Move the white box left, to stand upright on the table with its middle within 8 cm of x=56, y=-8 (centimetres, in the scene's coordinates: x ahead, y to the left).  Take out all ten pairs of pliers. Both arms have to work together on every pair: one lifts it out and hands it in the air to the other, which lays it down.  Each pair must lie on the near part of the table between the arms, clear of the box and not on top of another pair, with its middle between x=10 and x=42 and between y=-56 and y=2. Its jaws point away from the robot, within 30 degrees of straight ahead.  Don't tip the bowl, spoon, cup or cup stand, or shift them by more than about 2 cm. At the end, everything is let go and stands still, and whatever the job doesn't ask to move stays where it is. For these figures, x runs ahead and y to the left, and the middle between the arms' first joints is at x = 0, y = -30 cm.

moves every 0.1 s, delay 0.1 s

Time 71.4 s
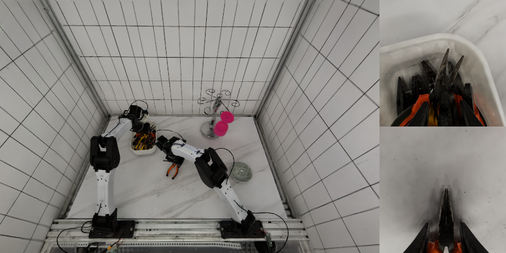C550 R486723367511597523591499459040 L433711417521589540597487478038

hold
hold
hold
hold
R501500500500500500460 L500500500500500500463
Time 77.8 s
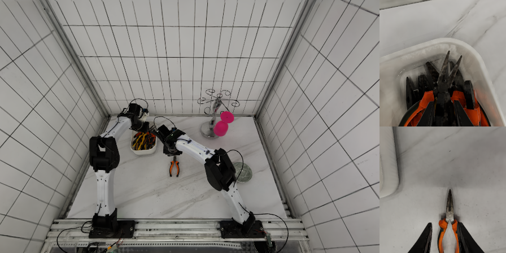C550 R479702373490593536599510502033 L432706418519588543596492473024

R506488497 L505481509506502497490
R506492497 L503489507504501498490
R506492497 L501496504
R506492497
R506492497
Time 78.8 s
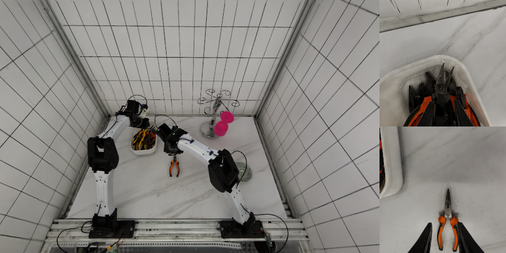C550 R481698372490592538599511502033 L433700420522585548595491471024

R499503500 L499503499
R499503500 L499503499
R499503500 L499503499
R499503500 L499503499
R499503500 L499503499
R499503500 L499503499
R499502500 L499503499
R499496497501501502505 L501494496501499500490
R500489494503502503505 L502485493503497500490
R499477489505503507511 L509469487504496498490
R497460487509504511508 L516452484505495496490
R493450488512505514512 L526448483505495493490
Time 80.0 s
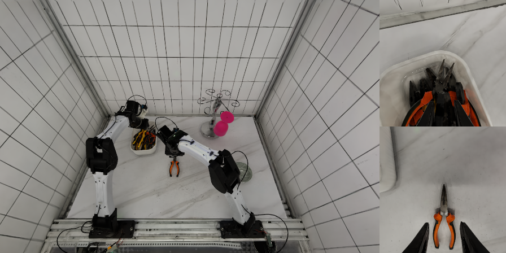C550 R483698368490592538600510501045 L433696418521585549596491474024

R492449491512505515508 L536456479502496491490
R493459493510506513505 L539471477499497491490
R495466494509506512505 L539483475496497490490
R496469492508506511505 L538487473494496490490
R496468492508505511500 L536487474495496489490
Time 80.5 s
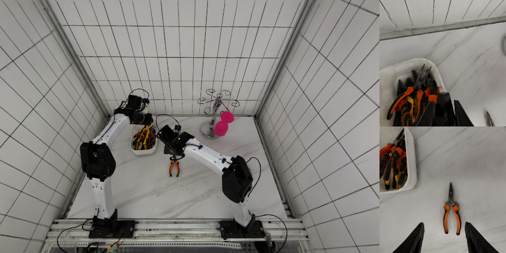C550 R482684363482586548598522498057 L446681411527581553596484476024

R495463492509505512506 L538481474496496489490
R495461492510505512506 L539477474497497488490
R496464492509505512500 L538477476497497488490
R496464492509505512507 L538477475497497488490
R497464492509506512507 L539478475496497488490
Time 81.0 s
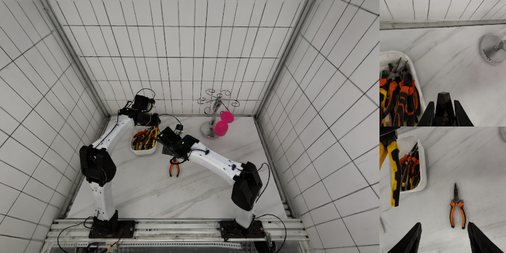C550 R482674359476580556595531497065 L459673404534579552594473479023

R497465493509506512500 L537480476496497489490
R496466493508505512500 L536479477496497489490
R497468494508505511500 L533478479497497489490
R497472495507505510500 L528477483499497490490
R497475496506504509500 L524476486500497490490
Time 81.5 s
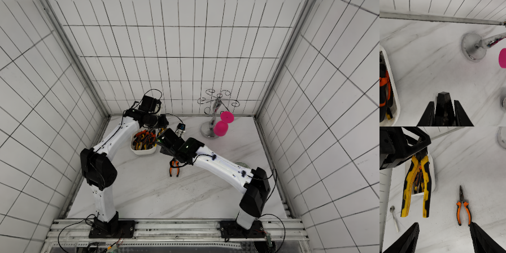C550 R482665355472573563592539496069 L471670396540578548592464482023

R497478497505504508500 L521476489501497491490
R498482499505503507500 L516480492501498493490
R498482499505503507500 L514482493501498494490
R498482498504502507500 L513483493501499494490
R497482498504502508500 L513483493501499494490
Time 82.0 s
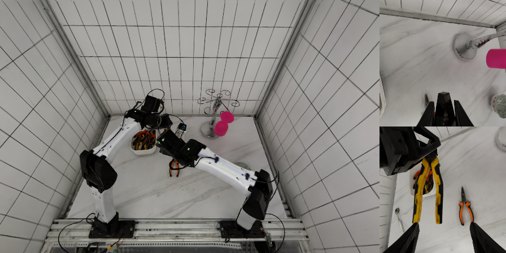C550 R482662354472570565591541495069 L476666393543577548590460485023

R497482498504502508500 L514482493502499494490
R497482498504502507500 L514481493502499494490
R496482498504502507500 L514480493502499494490
R496484499504502506500 L512482495502499495490
R497485500504501506500 L509483496502499495490
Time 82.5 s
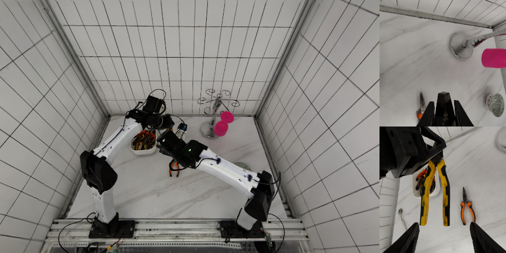C550 R482660353471569566590543495069 L479665392544576548589457485023

R497485501503501506500 L507486497502499496490
R497486501503501506500 L506487497502500496490
R497486501503501506500 L506487497502500497490
R497487501503501506500 L506487497502500497490
R498491500502501504500 L506488497502500497490
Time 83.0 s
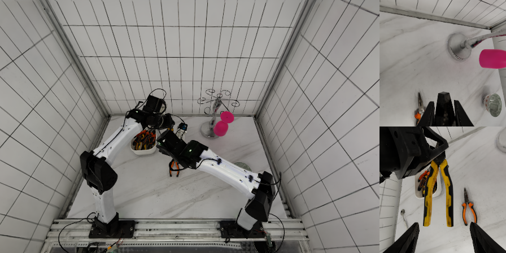C550 R481657353469566568588546495069 L479664392545575548589456486023

R498496500 L504491498502500497490
L502494500
R499502500 L501499502
R500502501 L501503503
R499502500 L501504503
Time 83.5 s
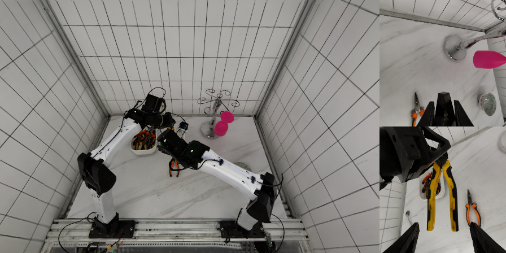C550 R481656353468565569587549495069 L480660390547573550588454485023

R499502500 L501505502
R499502500 L500505501
R500502501 L500506501
L500507500
L500507500
